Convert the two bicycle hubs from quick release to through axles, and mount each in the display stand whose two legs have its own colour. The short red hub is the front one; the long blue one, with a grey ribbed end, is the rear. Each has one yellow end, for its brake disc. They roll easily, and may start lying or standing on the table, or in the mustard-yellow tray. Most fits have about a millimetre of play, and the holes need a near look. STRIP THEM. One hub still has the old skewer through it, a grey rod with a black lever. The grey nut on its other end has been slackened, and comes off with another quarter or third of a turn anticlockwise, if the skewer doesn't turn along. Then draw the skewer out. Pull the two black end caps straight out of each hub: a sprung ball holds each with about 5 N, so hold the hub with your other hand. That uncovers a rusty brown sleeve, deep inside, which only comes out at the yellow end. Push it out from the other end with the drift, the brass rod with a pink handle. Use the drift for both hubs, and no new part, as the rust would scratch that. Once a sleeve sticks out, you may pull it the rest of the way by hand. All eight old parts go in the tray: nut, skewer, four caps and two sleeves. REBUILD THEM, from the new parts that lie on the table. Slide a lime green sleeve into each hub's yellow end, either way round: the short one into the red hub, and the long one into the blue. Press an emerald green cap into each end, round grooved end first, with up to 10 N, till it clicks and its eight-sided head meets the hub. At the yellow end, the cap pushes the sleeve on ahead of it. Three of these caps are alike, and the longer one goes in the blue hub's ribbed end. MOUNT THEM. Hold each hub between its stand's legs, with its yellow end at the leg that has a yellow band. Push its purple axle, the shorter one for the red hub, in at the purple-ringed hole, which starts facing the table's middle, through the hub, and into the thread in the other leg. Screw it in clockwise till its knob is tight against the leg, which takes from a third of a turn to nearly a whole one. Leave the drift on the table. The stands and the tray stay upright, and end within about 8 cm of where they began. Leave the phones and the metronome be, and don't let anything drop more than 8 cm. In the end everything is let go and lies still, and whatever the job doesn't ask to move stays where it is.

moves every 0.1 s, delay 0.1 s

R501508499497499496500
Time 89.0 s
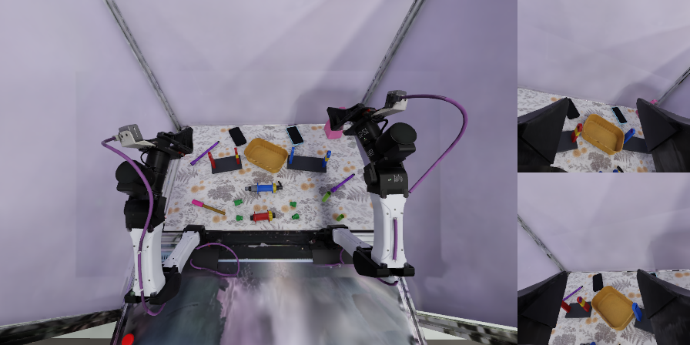C559 R561601366473482595587537532087 L434607351510479597588457481088

R502515498494497491500
R503525496490495485500
R504530493488493481500
R502529489487491478500
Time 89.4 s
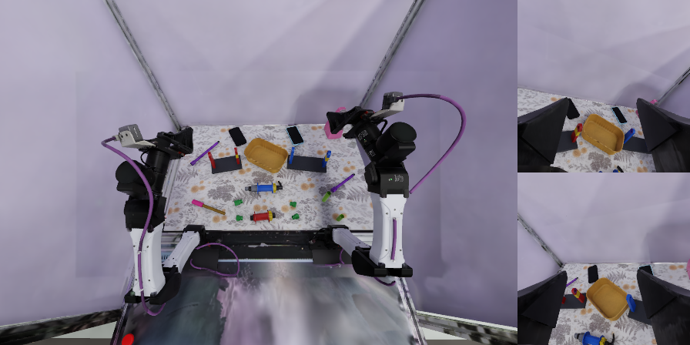C559 R562607366470491595589533531087 L434607351510479597588457481088

R501529487487489477500
R500530486487488476500
R501533485486488476500
R501534486486488476460
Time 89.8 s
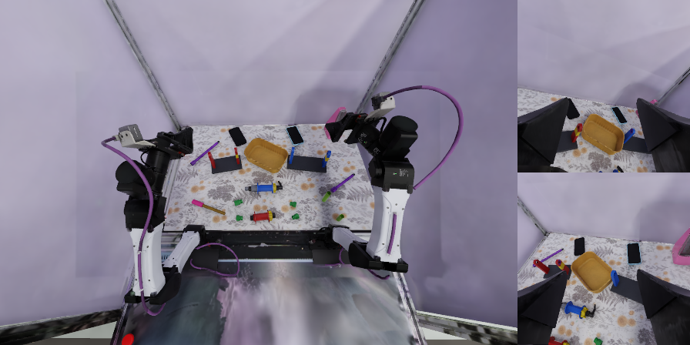C559 R564617366463513592592519534087 L434607351510479597588457481088

R501532484487488476460
R503532484487488476467
R504533484487489476494
R503533484486489476500
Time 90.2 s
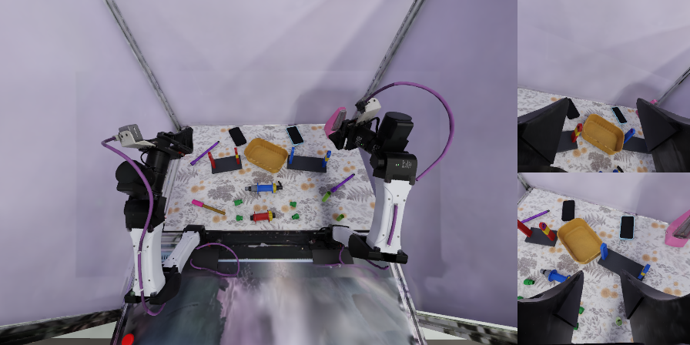C559 R565628364460535584591505541045 L434607351510479597588457481088

R504533484486489476500
R506532485487490476500
R509532486487491476500
R510532486487491475500
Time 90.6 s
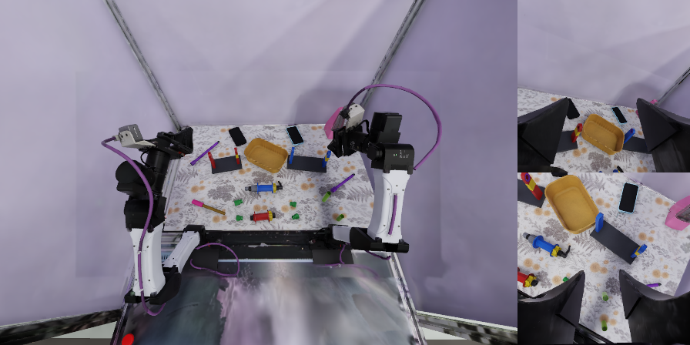C559 R565639361461556573586494551044 L434607351510479597588457481088

R510530487487491475500
R511530487488491475500
R512529488488492476500
R513529488488492476500
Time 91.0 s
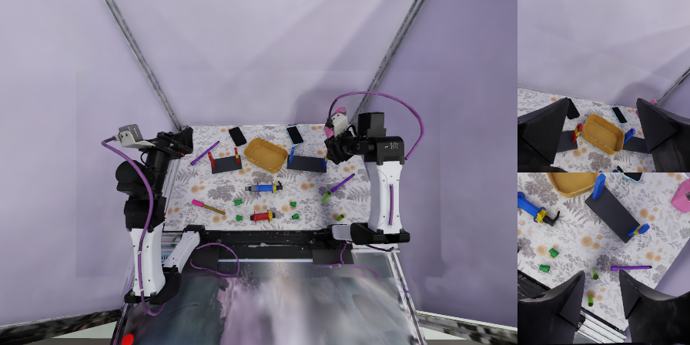C559 R566649358468574560578484561044 L434607351510479597588457481088

R513534488485492476500
R513538489484492475500
R513538489483493475500
R514536488484493475500
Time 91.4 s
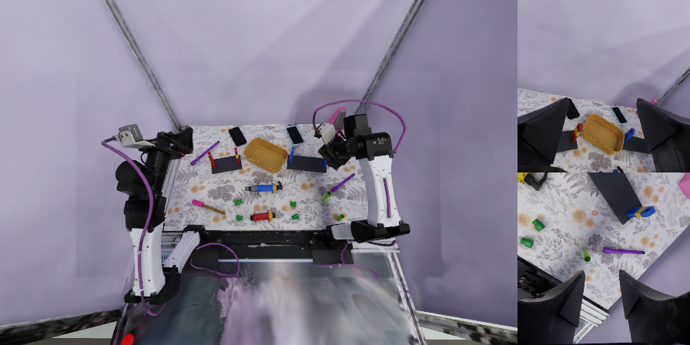C559 R568659356481586547567477570044 L434607351510479597588457481088

R515534489485493475500
R516534489485493475500
R516533489485492475500
R516532489485492475500
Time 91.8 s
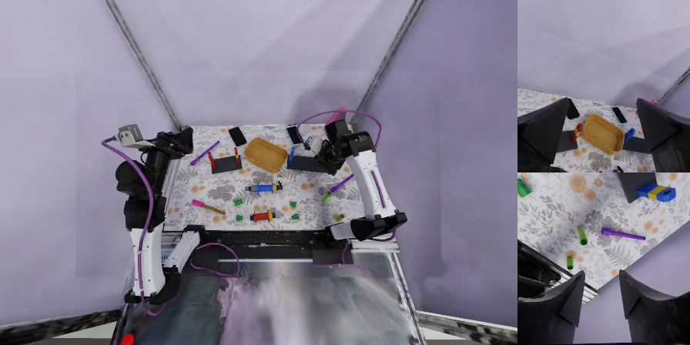C559 R570670353497595532555475579044 L434607351510479597588457481088

R515531489485492475500
R515531489485492474500
R515530489485492474500
R516529490485492474500
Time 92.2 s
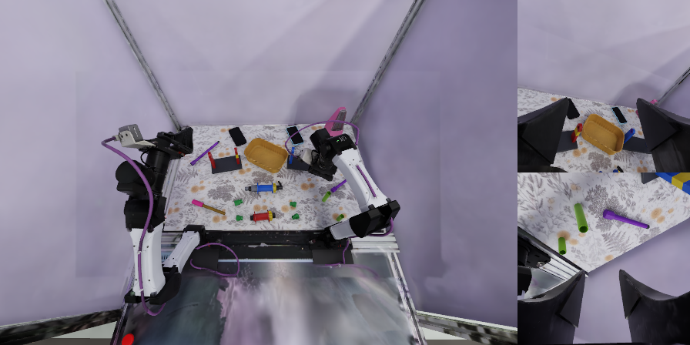C559 R572681350516597518542477588044 L434607351510479597588457481088

R516528491485492474500
R516527492485492475500
R516526492485492475500
R515525492486491475500
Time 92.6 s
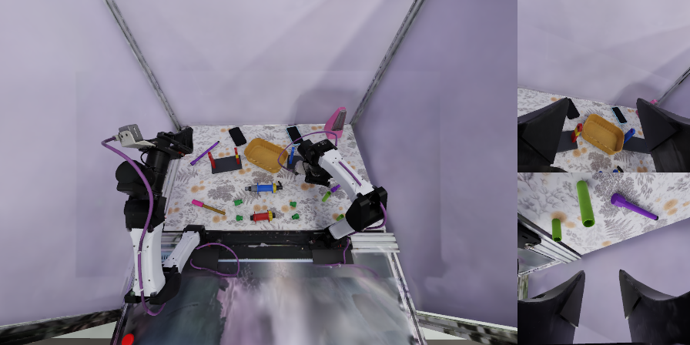C559 R574692348537593505530483594044 L434607351510479597588457481088

R515523492487491475500
R512514494491493481500
R511511496492494482500
R510508497494495484500
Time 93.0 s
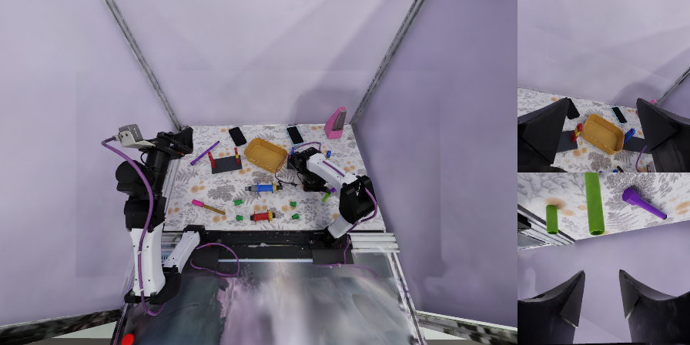C559 R576702346553585497520492598044 L434607351510479597588457481088

R510508495493495484500
R510507495493496485500
R509504496494497487500
R509502496495497488500
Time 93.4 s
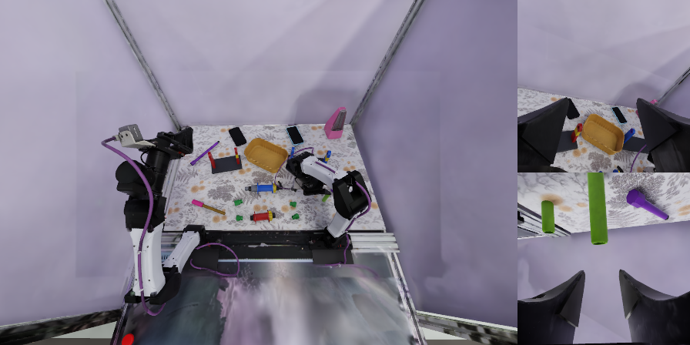C559 R577706345562578494515496599044 L434607351510479597588457481088

R508501495495497488500
R508501495495497488500
R508501495495497488500
R508498496496497490500
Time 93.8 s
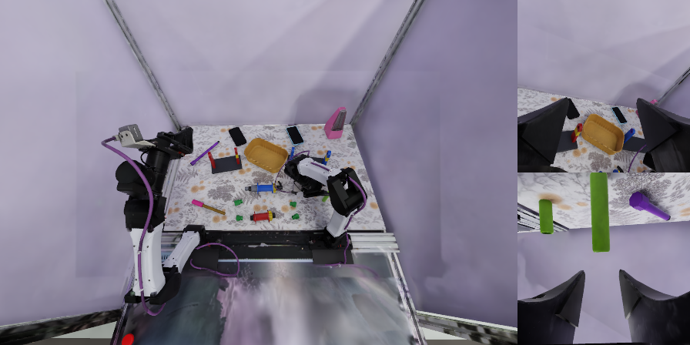C559 R578709345567574493512499599044 L434607351510479597588457481088

R507495496497498492500
R506492497498498493500
R506491497498499494500
R506491496497499494500
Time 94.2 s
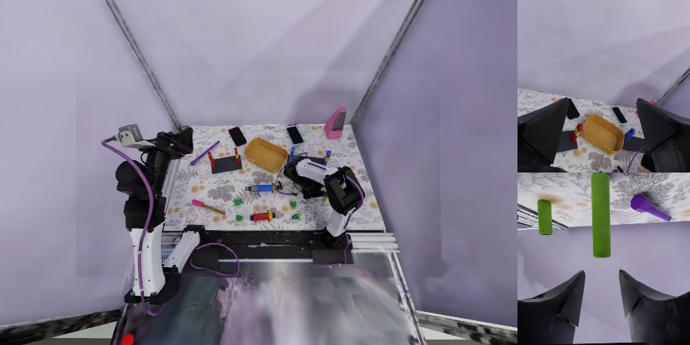C559 R578711345569572493511500599044 L434607351510479597588457481088

R506491496497499494500
R506492496497499494500
R505493496497499495500
R504495497498499497500
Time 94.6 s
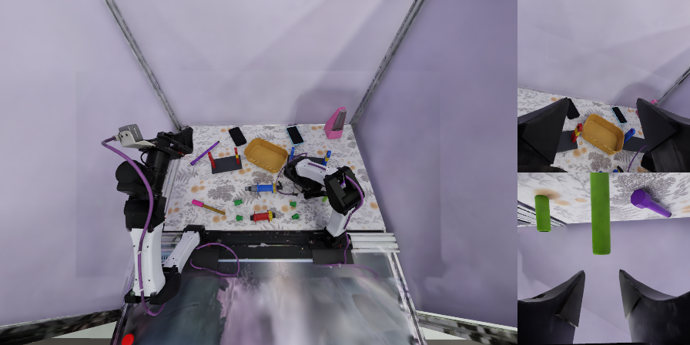C559 R579709344572569493510500599044 L434607351510479597588457481088

R502497497
R501499498
hold
hold
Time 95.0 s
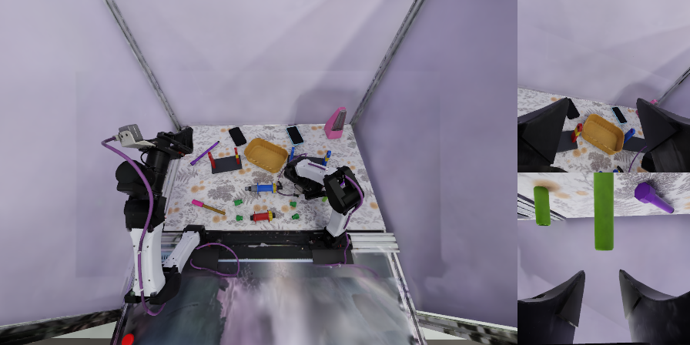C559 R580708344573568492510501600044 L434607351510479597588457481088

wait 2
R500508501
R501515502500501501500
R501516502
R500518504
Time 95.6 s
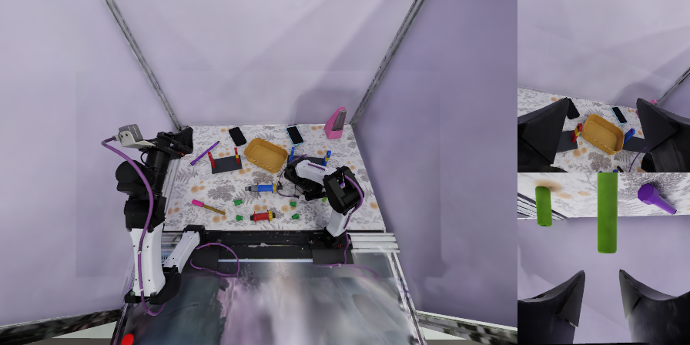C559 R581710343574567491510502599044 L434607351510479597588457481088

R500518505
R501518504
R502517504
R502514505
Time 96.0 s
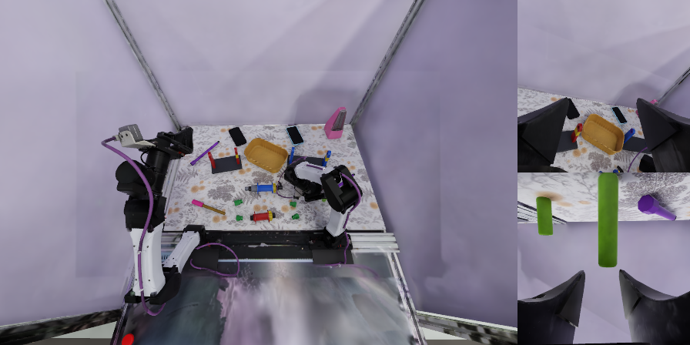C559 R581713343574567491510502599044 L434607351510479597588457481088

R502513505
R502513505
R503514505
R503512505
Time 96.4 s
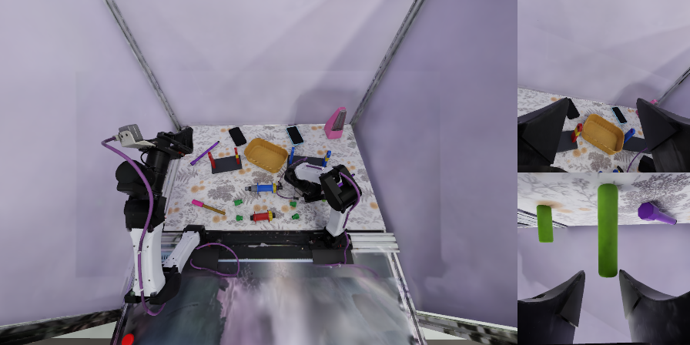C559 R581716343573568491510501599044 L434607351510479597588457481088

R502509505
R501507505
R501505505
R501505504
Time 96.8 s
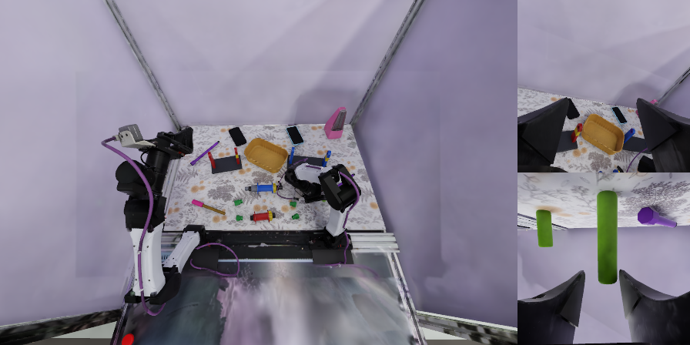C559 R581717343573568491511501599044 L434607351510479597588457481088

R501505504
R501504503
R500503502
R500501502
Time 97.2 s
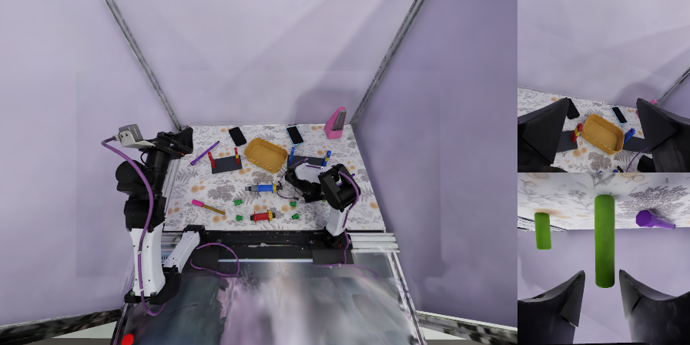C559 R582718343573568491510501599044 L434607351510479597588457481088

hold
hold
hold
R500500500500500500460
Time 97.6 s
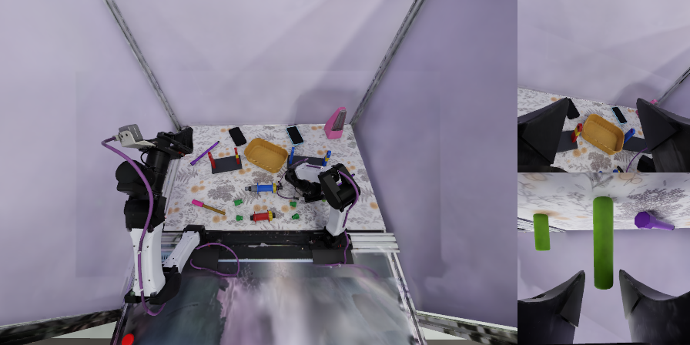C559 R582719344573568492510501599044 L434607351510479597588457481088

R500500500500500500460
R500500500500500500470
R500500500500500500479
R500500500500500500479
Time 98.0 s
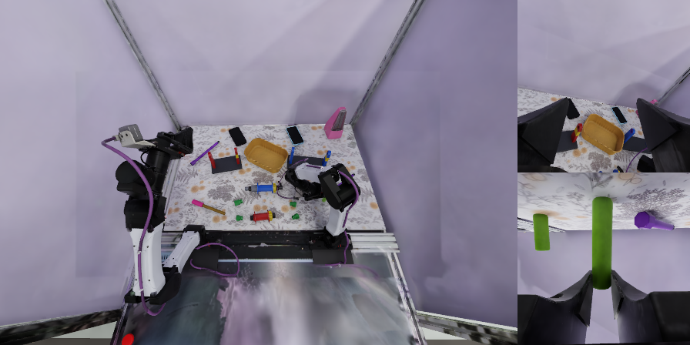C559 R582719344573568492510501599022 L434607351510479597588457481088

R500500500500500500479
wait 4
R499491500
R499482500
R486472500500499504490
R472462501500498508490
R459461502501498514490
R452465499500498517490
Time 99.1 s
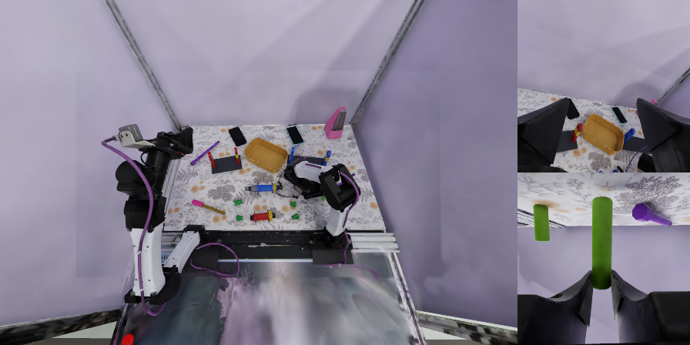C559 R578714345571570493508502600022 L434607351510479597588457481088

R453471494498499518490
R466479491497501513490
R465482492496500514490
R461484494496500515490
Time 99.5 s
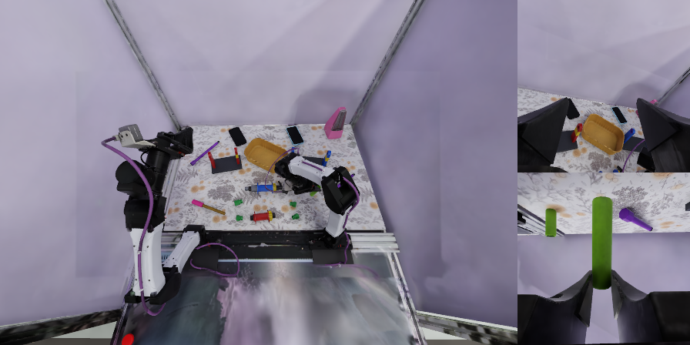C559 R566707347561579496504502600022 L434607351510479597588457481088

R452483497497499518490
R461487497497499515490
R461491496495499515490
R460493496494498516490
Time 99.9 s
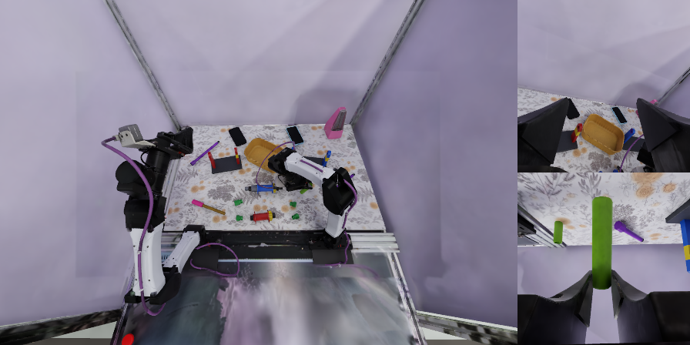C559 R554703348550587497502502600022 L434607351510479597588457481088

R451492499494498519490
R445492501495497521490
R444493501495496522490
R447494500495496521490
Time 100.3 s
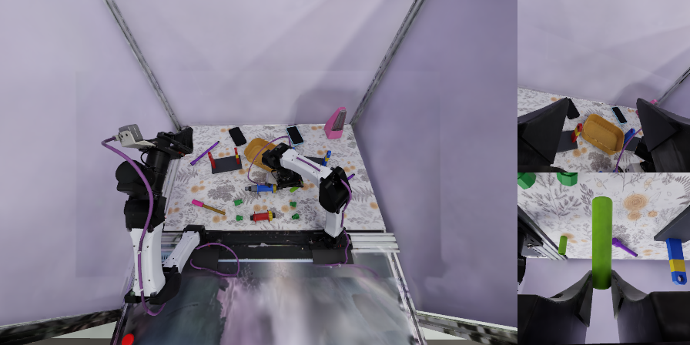C559 R542702350537593496500505600022 L434607351510479597588457481088

R447495501495496522490
R445496503495496523490
R446496504496496523490
R444498506496495524490
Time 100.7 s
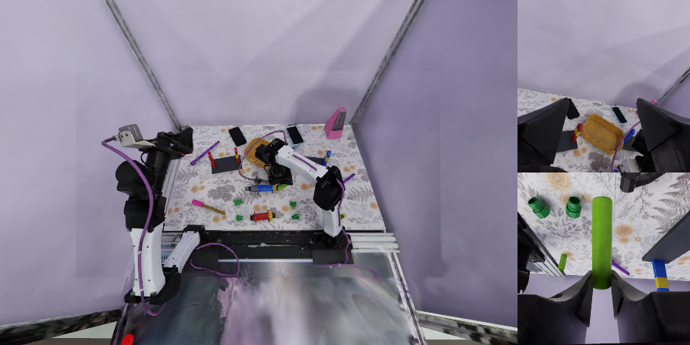C559 R530701353521598494496507600022 L434607351510479597588457481088

R441498507497495526490
R443498508497495525490
R441499510498495527490
R439500512498495528490
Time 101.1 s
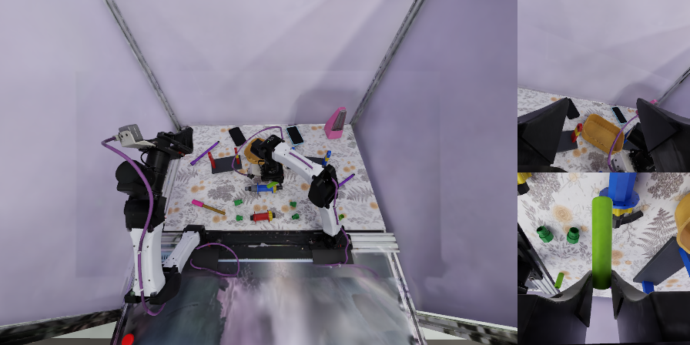C559 R518702356505600492491509599022 L434607351510479597588457481088

R443499511498495526490
R441500514498495528490
R439500515499494529490
R444499515499495528490
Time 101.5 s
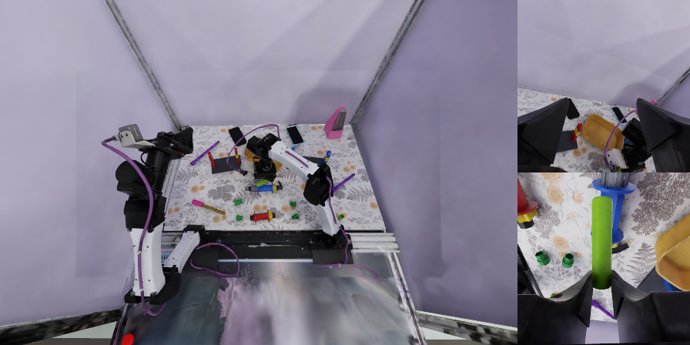C559 R507705359489599489486510599022 L434607351510479597588457481088

R443500519499495529490
R441501522499495531490
R445500521500495529490
R444503522500495530490
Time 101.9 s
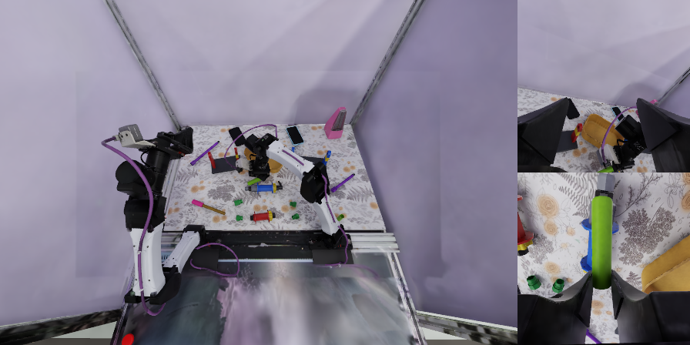C559 R496710363473595485482510598022 L434607351510479597588457481088

R443504522501494531490
R445505522501494531490
R449513522500494529490
R454520519499494527490
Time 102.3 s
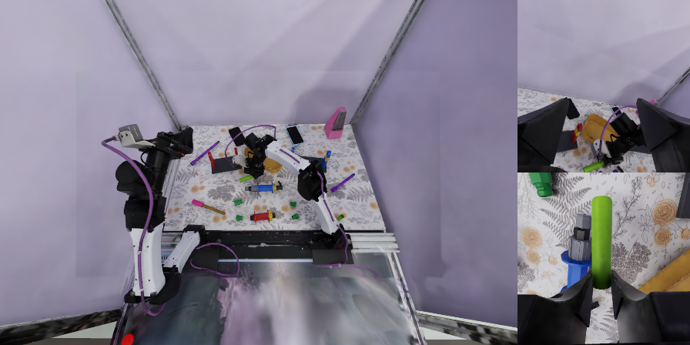C559 R486715369456589484478506597022 L434607351510479597588457481088

R456525518499494526490
R463515512499495522490
R467511510500495520490
R471505508501495518490
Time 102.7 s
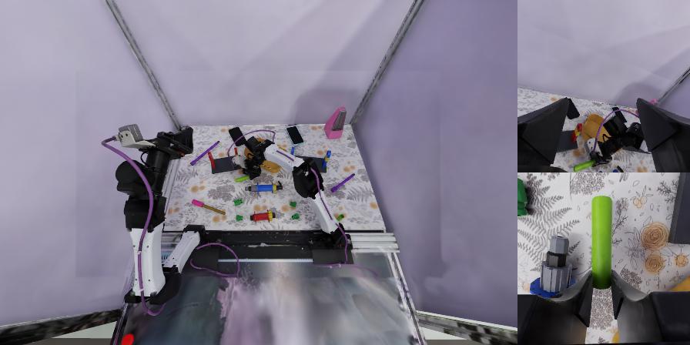C559 R480726374446582482476506597022 L434607351510479597588457481088

R474506506501495517490
R478505504501496514490
R480505502500496512490
R481501502500497512490
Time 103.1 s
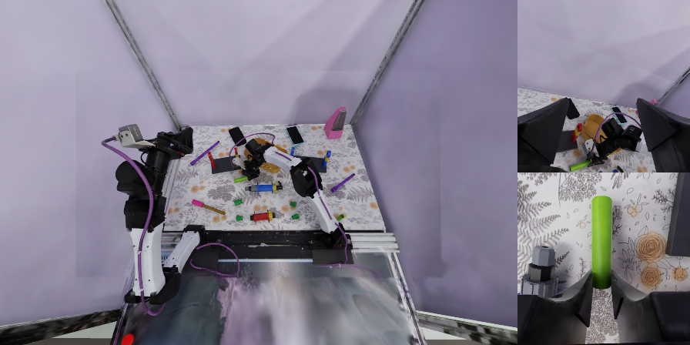C559 R478731375442579481474504597022 L434607351510479597588457481088

R481499501500497512490
R483499500500497511490
R484497500500497510490
R484497500500497510490
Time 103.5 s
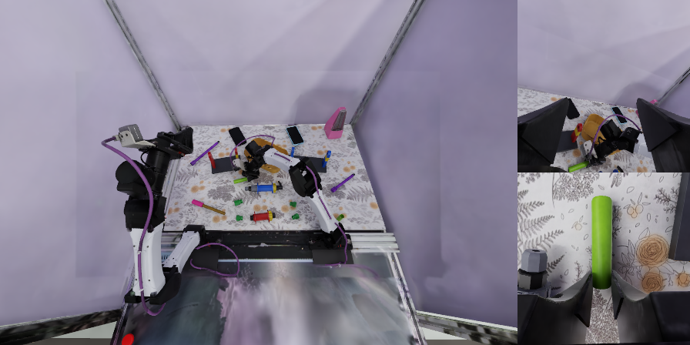C559 R477734376441578482474503597022 L434607351510479597588457481088

R485499500499497509490
R486502499499497509490
R486501498499497509490
R487501498499497508490
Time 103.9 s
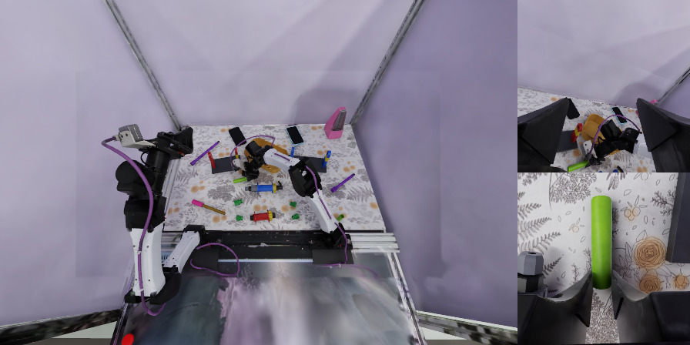C559 R476735376439577482474501596022 L434607351510479597588457481088

R488501497498497507490
R489501496498497506490
R489501496498497506490
R489501496498497506490
